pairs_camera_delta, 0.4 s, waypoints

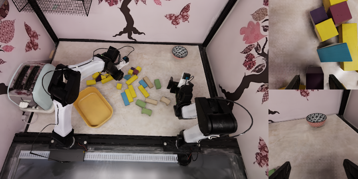R 273 -58 872, 14 -72 68, 98 18 -1, 85. L -99 -98 946, 30 19 93, 64 69 -35, 43. Camera 844, 2 -45 -89

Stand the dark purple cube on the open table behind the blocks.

L: position x=+0 y=+9 z=+16 rotation rx=+0.4 ry=+0.2 rz=-0.1 grip=-1
